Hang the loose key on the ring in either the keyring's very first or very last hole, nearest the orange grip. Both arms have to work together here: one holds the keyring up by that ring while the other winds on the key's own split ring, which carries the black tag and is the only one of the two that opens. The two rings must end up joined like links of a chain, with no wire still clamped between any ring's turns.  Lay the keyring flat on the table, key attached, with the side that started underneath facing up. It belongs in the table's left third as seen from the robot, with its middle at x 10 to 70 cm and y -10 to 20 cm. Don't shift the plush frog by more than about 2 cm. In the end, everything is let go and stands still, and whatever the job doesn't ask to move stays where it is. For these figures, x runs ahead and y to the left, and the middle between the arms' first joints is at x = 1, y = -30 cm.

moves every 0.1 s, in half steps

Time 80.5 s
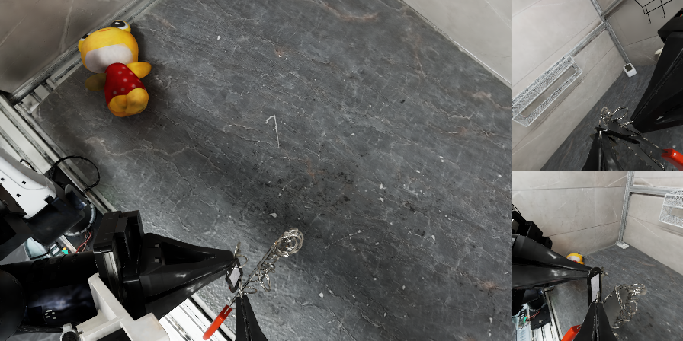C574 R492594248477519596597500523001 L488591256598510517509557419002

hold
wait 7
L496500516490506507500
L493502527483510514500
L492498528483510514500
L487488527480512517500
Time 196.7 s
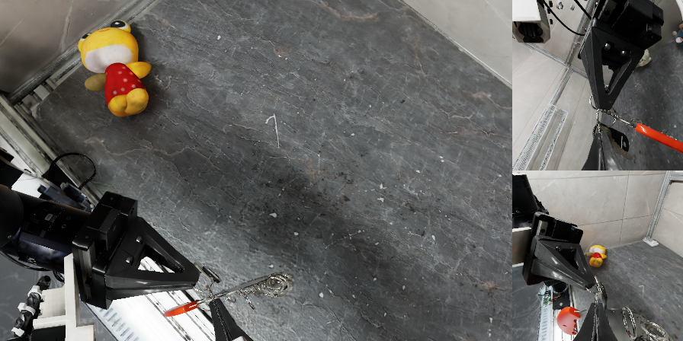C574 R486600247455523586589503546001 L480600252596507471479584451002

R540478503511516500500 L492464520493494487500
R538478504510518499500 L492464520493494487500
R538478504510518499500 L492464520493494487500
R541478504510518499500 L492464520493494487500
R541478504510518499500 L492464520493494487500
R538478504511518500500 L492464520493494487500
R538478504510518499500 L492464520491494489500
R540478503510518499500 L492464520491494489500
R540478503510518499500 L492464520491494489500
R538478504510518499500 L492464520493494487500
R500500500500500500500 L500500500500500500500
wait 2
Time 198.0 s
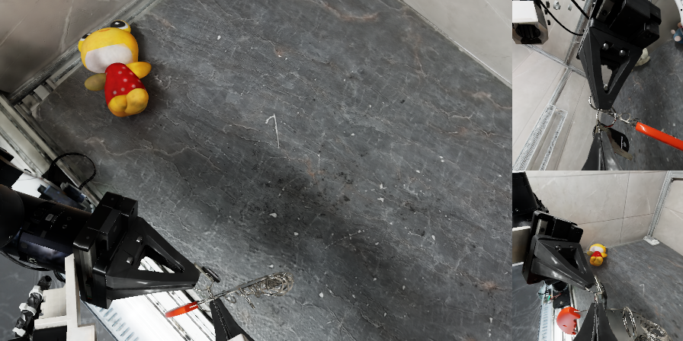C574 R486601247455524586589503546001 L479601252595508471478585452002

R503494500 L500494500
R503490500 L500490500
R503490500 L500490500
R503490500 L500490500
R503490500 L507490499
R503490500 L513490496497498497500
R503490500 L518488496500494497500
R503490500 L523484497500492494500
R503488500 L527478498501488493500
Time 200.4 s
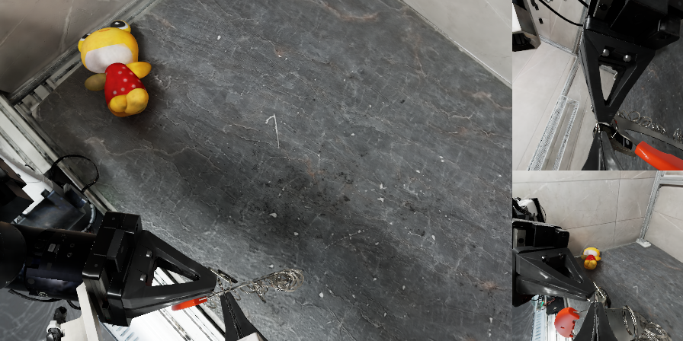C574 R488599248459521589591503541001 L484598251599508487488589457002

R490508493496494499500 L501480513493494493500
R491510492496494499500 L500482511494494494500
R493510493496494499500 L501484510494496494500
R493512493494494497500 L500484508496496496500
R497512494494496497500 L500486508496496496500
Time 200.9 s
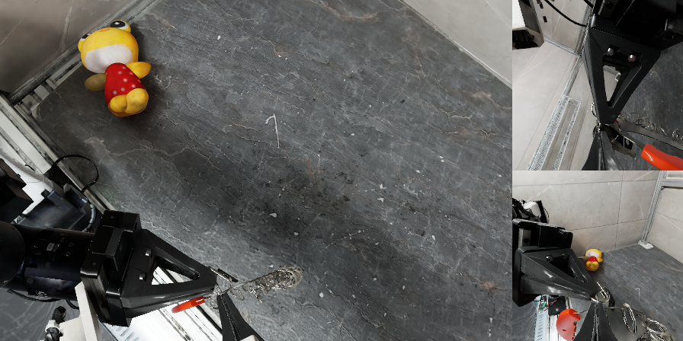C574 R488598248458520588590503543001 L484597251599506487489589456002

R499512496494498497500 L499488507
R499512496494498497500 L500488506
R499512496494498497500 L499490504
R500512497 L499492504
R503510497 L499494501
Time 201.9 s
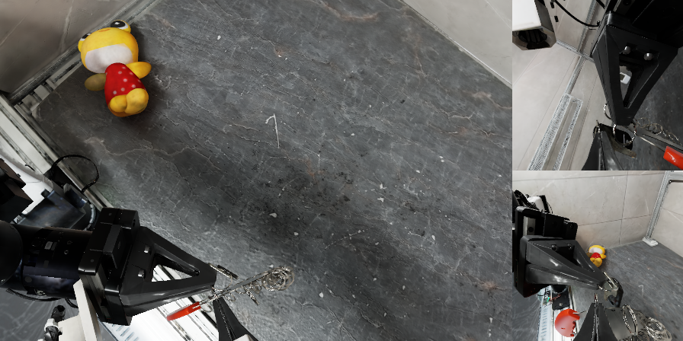C574 R487600247455523586589504545001 L484596252599505489491589455002

R506500503
R504500501
hold
hold
hold
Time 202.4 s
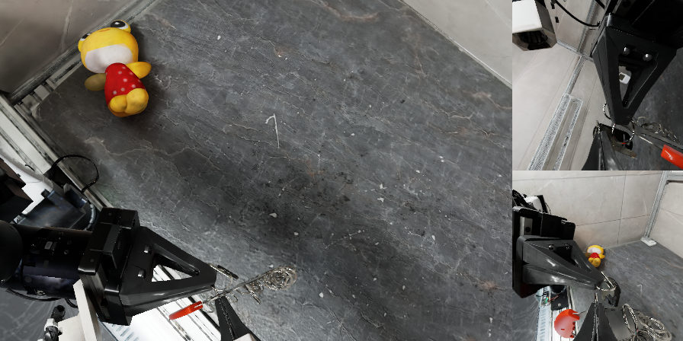C574 R487600248456523587590503544001 L484596252599505489491589454002

hold
hold
hold
hold
hold
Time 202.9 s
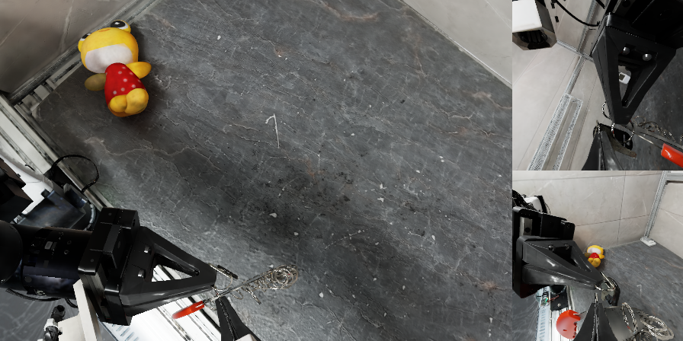C574 R487600247457523587590503544001 L484596252599505489491589454002

hold
hold
hold
hold
hold
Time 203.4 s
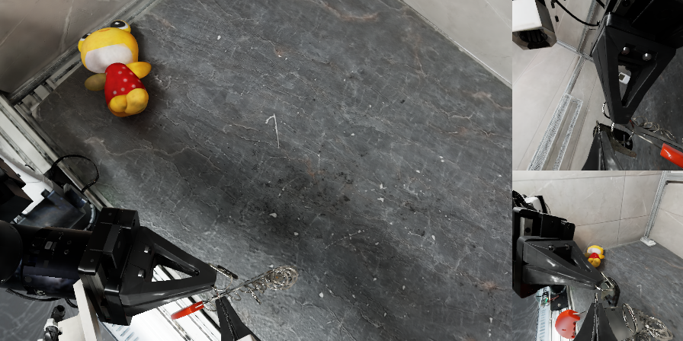C574 R487599247457523587590503544001 L484596252599505489491588454002

hold
hold
hold
hold
hold
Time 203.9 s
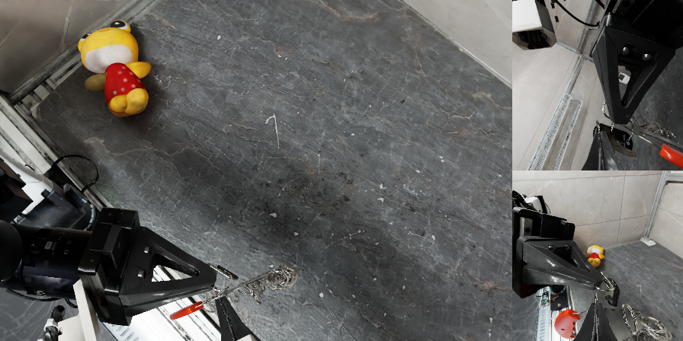C574 R487599247457523587590503544001 L484596252599505489491588454002

hold
hold
hold
hold
hold
hold
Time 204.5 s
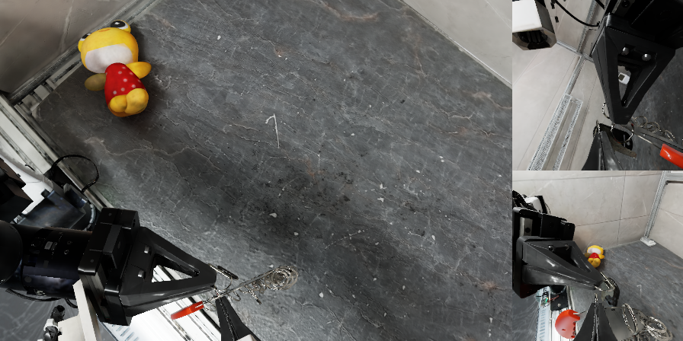C574 R487599247457523587590503544001 L484596252599505489491588454002

hold
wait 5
L500480500504502490500
L499460501508504480500
L499444496513506470500
L500436489514506466500
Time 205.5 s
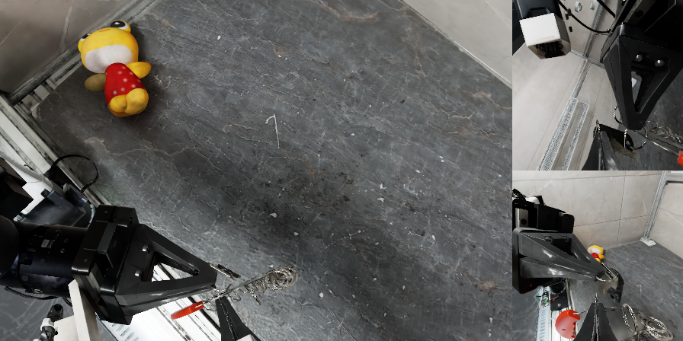C574 R487599247457523587590503544001 L484591252599498487497590457002

L500436477517508463500
L503440472517506463500
L501460476514504472500
L503486480513504484500
L501504487510502493500
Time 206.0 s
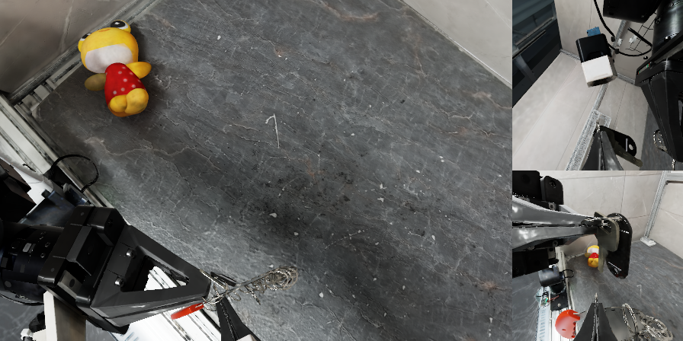C574 R487600247457523587590503544001 L484580250597480485513591461002

L500512489508502497500
L501518490506502500500
L501520490507502501500
L501520490506502503500
L501512493
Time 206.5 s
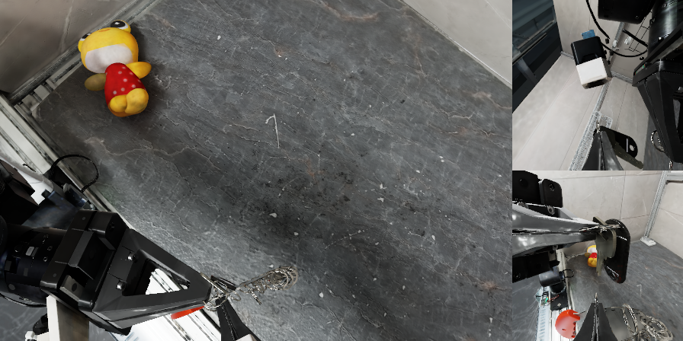C574 R487600247457523587590503544001 L484581249597480484513592464002

L500506494
hold
hold
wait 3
L501502501500500500508
hold
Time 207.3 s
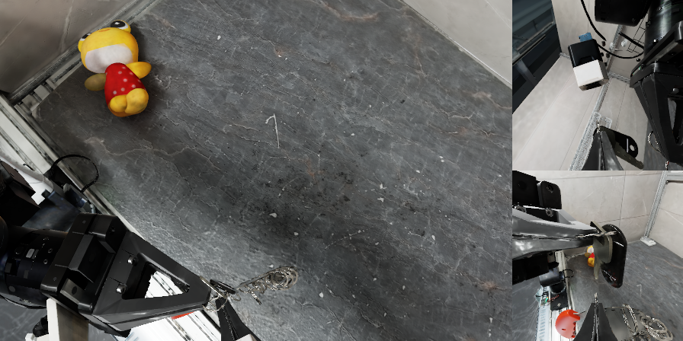C574 R487600247457523587590503544001 L484582249597480484513592464002

hold
hold
hold
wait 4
R501496501508498489500 L493504516499504510500
R501492501515496479500 L487508530499510518500
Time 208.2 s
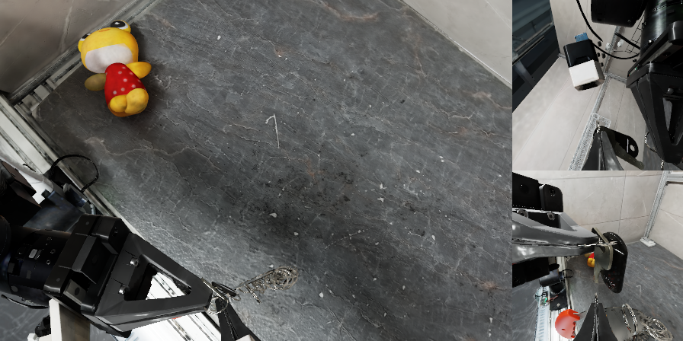C574 R487600247456523587590503544001 L484582248597481483512593464002

R503490503522494469500 L485516541500514528500
R504486501525492463500 L475506545497518531500
R504486501525490460500 L475510528497518528500
R504488501524488459500 L480526509500518525500
R506490503522486457500 L486534494500516520500
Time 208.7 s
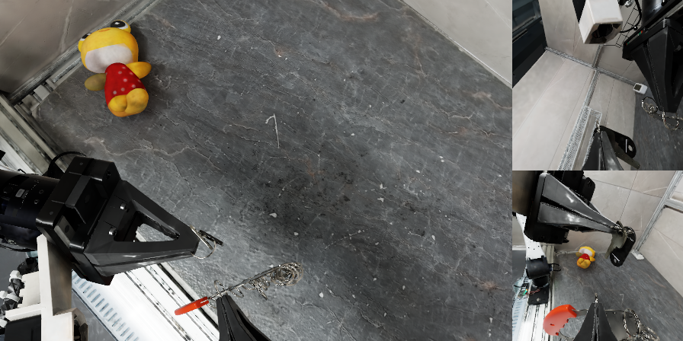C574 R488598248457521588586479547001 L482583259597492479499593463002

R503492500522482457500 L491534492501512516500
R500490500521480456500 L491522497499506507500
R496490499520478457500 L494520500
R494490497520478457500 L497524503
R493488499517478457500 L499522504
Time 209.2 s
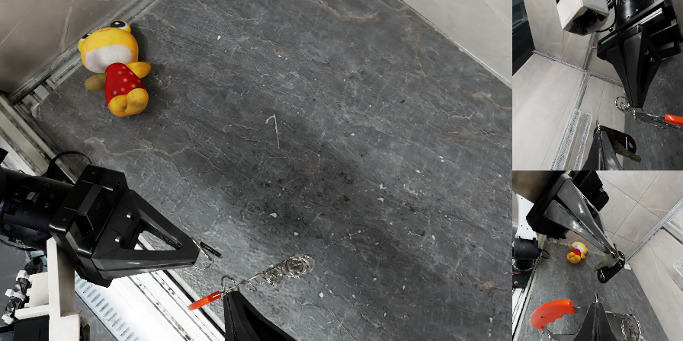C574 R489599249454521586571450550001 L481589257596499473491593464002

R494486497517478457500 L497518503
R494486497517478457500 L499516501
R496492496510482467500 L499506501
R494498494506486477500 L500502497
R494500494501490484500 L501496496496498496500
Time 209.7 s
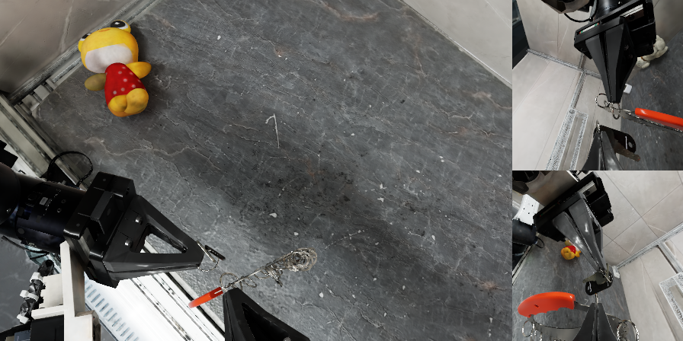C574 R489597249451522584555432549001 L481594256596501473489593465002

R494498494500492489500 L501498493496498496500
R496498496499492490500 L504500493497496497500
R497498497499494490500 L507502493497494497500
R497496497497494492500 L507504496497494497500
R499496496497494494500 L507502501497494497500
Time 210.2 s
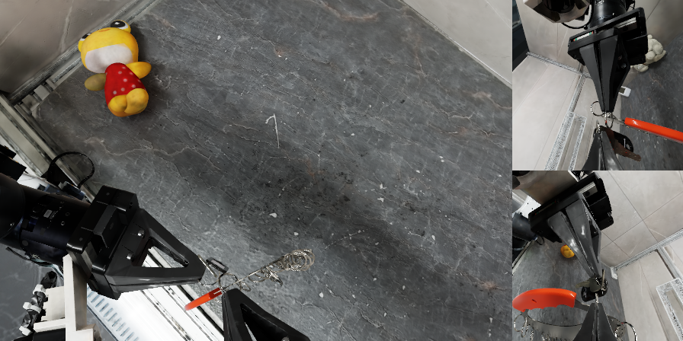C574 R489597249450523584550429549001 L482595254596500472490593464002

R499496496497496497500 L506496506497494497500
R499496496 L504492507497494497500
R496496496496496499500 L504492507499494499500
R496496496 L503494506499494499500
L503494506
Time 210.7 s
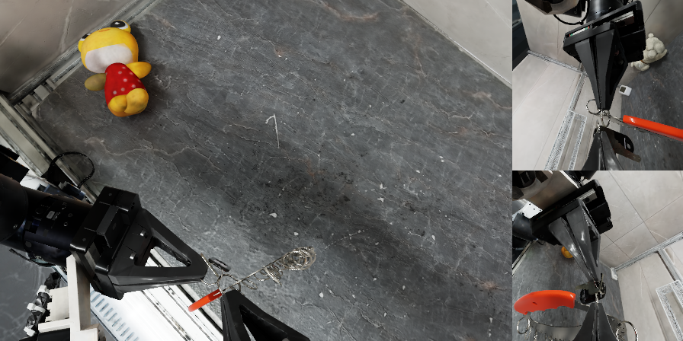C574 R489596249450523583549428550001 L482595254596499473490593464002

R499504499 L501494504
R500504500 L501494504
L500494503
L500496500
hold
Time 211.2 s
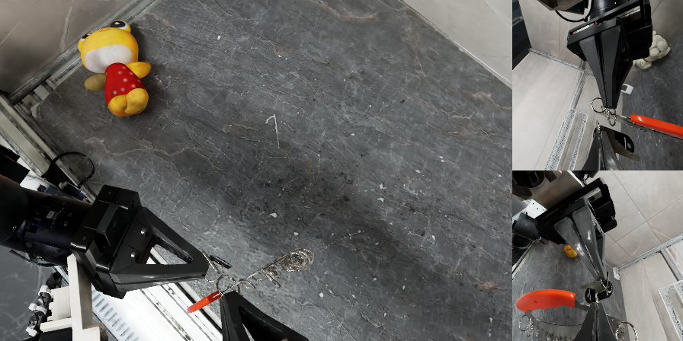C574 R489597249449525582548429552001 L482595255597499475492593464002

hold
L499496499
L497496500
L497496500
L499496501
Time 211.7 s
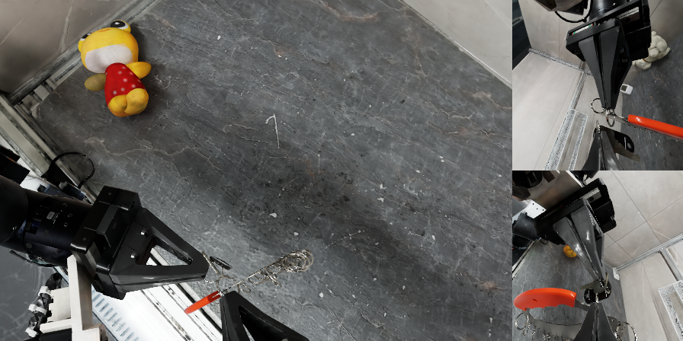C574 R489597249449525582548429551001 L482595254597499475491593464002

L499496501
L499496501
L499496501
hold
L499496501
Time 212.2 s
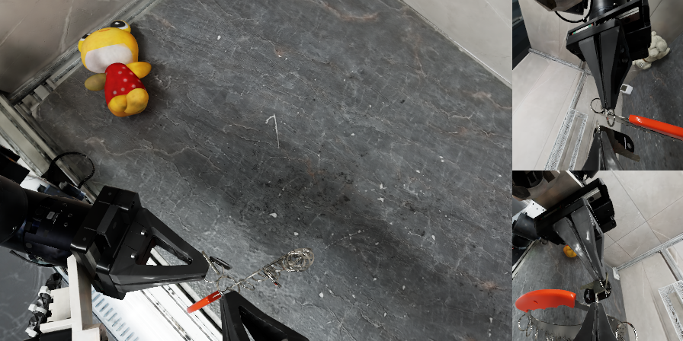C574 R489597249449525582548429551001 L482595254597499475491593463002

L499496501
hold
hold
hold
hold
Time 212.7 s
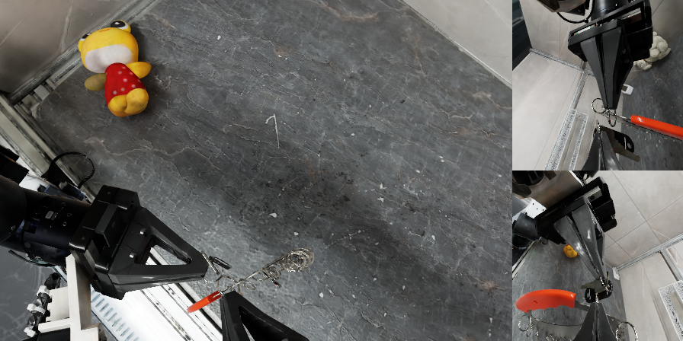C574 R489597249449525582548429551001 L482595254597498475492593463002

hold
hold
hold
hold
hold
hold
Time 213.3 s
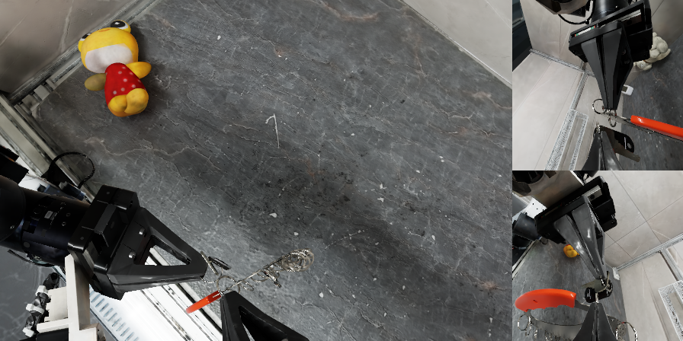C574 R489597249449525582548429551001 L482595254597498474492593463002

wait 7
R500500500500500500507 L501504499
L504506499503498497500
L506508497
L508512497504496496500
L508516497504496496500
L510522496506496497500
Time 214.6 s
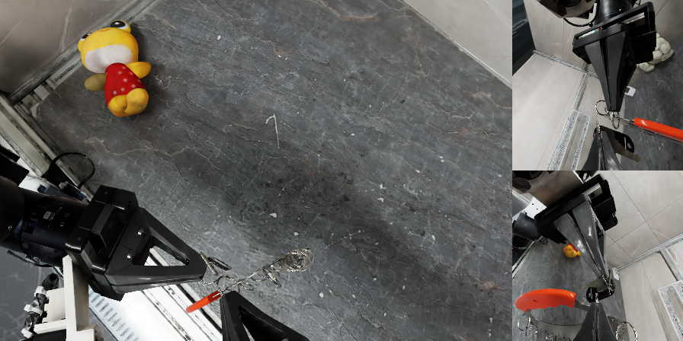C574 R489597249449525582548429551001 L482594254597496474494593463002

L510528496506496497500
L507526496504496499500
L504524496
L500520494
L497518497
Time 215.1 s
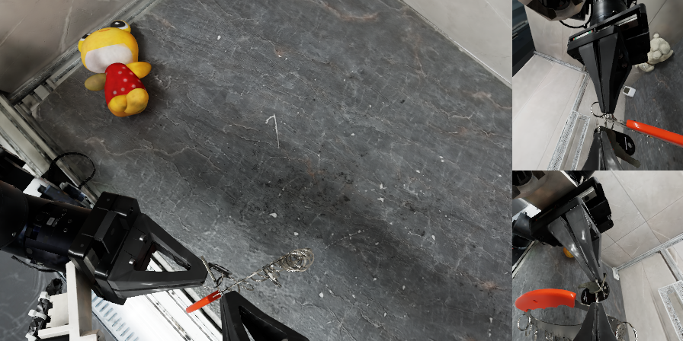C574 R489597249449525582548429551001 L482595253596496474494593463002

L496518499504496501500
L499518501504494501500
L501522501504494501500
L504522501506496503500
L506522503506496503500
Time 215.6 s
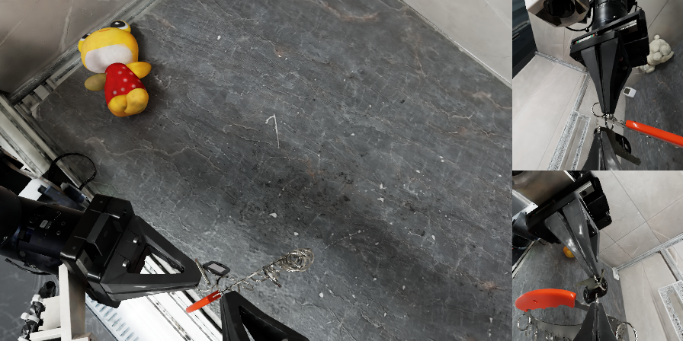C574 R489597249449525582548429551001 L481595252596495474495593463002

L506522503506496503500
L506522500506496503500
L504520501504496501500
L504514501
L503504500
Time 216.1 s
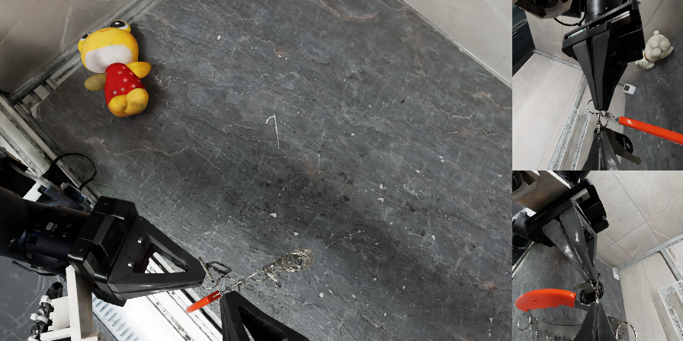C574 R489597249449525582548429551001 L481597253597496476495593464002

L501504499
L501504499
L501504499
L501504499
L501504499
L501504499
L501504499
L501504499
hold
R500500500500500500490 L497504497501500501490
L494504497
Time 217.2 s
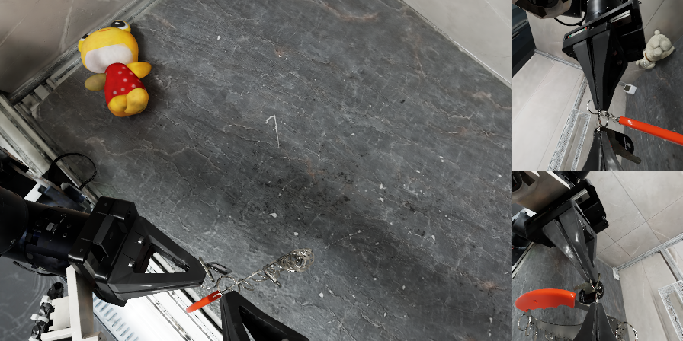C574 R489597249449525582548429551001 L481597253597495476496593464002

L490506496
L489506497
R500500500496504510500 L490506499
R500500500492508520500 L493506499
R499500499489512528500 L496504501
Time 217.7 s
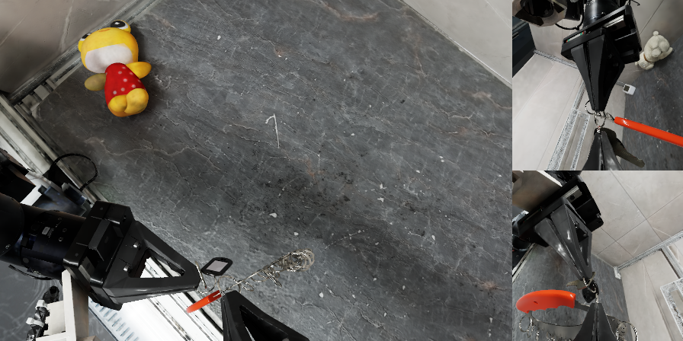C574 R489596249450525583552432552001 L480598252597496476495593465002

R499502499487514533500 L496502501
R497506497485514535500 L497498503
R500514497482516535500 L496496504
R499520499480516537500 L497494503
R499522499480516537500 L496494501
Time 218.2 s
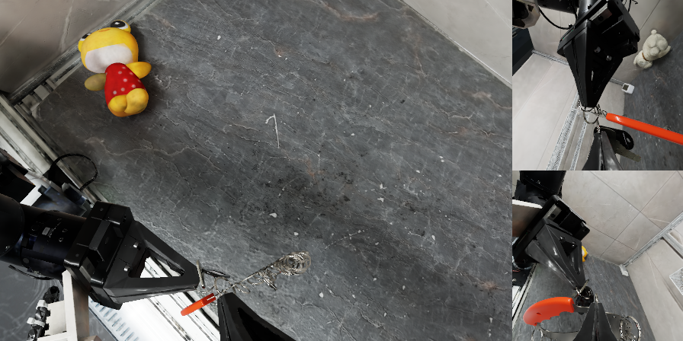C574 R488595248451520585568448552001 L480598252597497476495594465002

R499520499480516537500 L497494500
R501518499480516537500 L497494500
R501516499482516535500 L499494501
R501516499482516535500 L499494501
R500518497482516535500 L499494501
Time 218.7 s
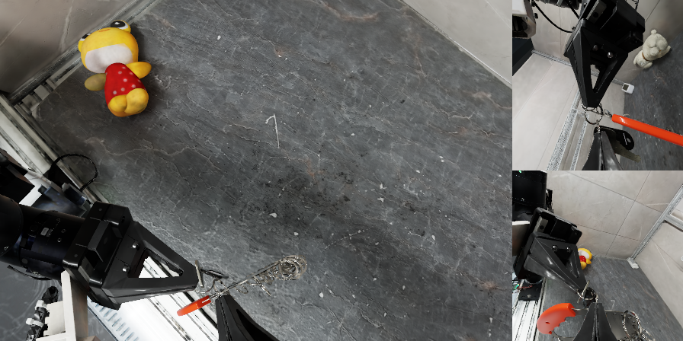C574 R488595248454519587581468550001 L480598252597497476495594465002

R500518500482516538500 L499494501
R501518499482518538500 L500494500
R501516499482518538500 L500494500
R501516499482518535500 L500494500
R501518499482516535500 L500494500
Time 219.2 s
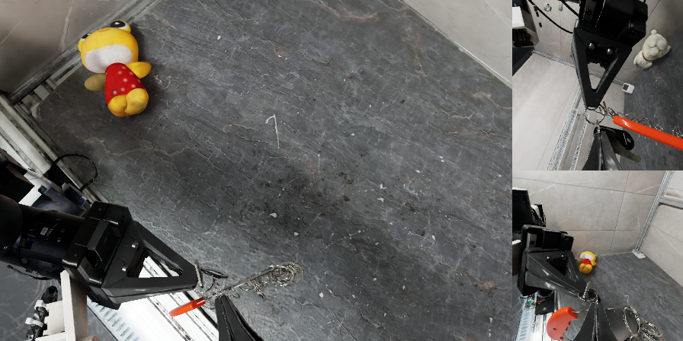C574 R488595248459518589590491543001 L480598252597497476495594465002

R499518499482516535500 L500494500
R499518499482516538500 L500494500
R497518497482514538500 L499494499
R496518499482514538500 L499496499
R496518499486510526500
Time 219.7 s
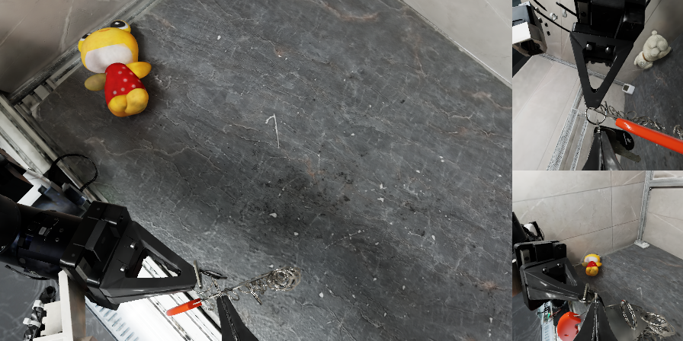C574 R488595248464517592593513534001 L480598252597496476495594465002

R496518499490506516500
R496520499493502507500
R496520499494500503500
R494520497
R494518497
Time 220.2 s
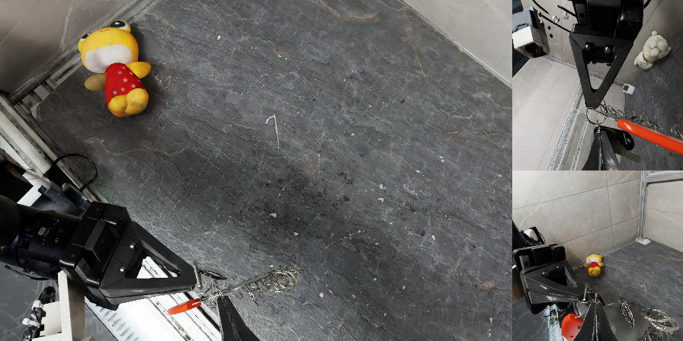C574 R488595248464517592593519532001 L479598252597496476495594465002

R496518499
R496514499
R499508499
hold
hold
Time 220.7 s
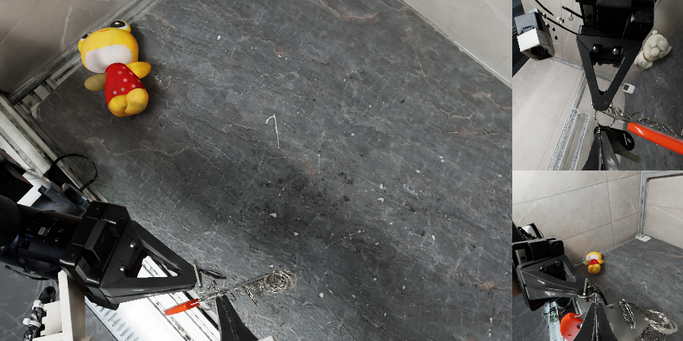C574 R487597248464519592593519532001 L480598252597496476495594465002

hold
hold
hold
hold
hold
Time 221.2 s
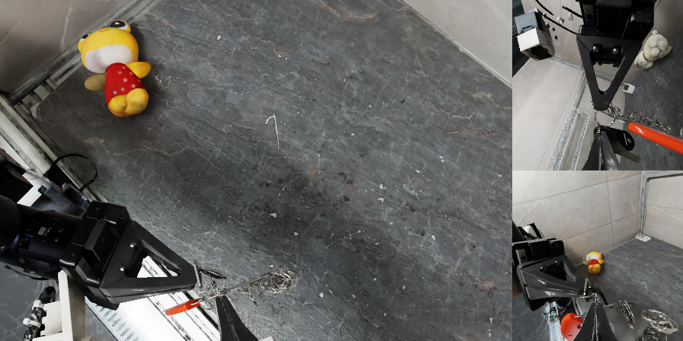C574 R487597248464519592593519532001 L480598252597496476495594465002

hold
hold
hold
hold
hold
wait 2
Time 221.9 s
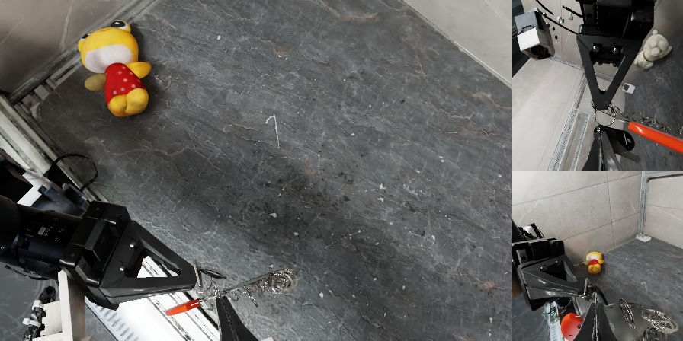C574 R487597248464519591593519532001 L480598252597496476495594465002

hold
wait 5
R499502499499500501506 L500494503500502500506
R500500500 L497486506
R500502500503498494500 L499484507
R504502501506496486500 L499484510
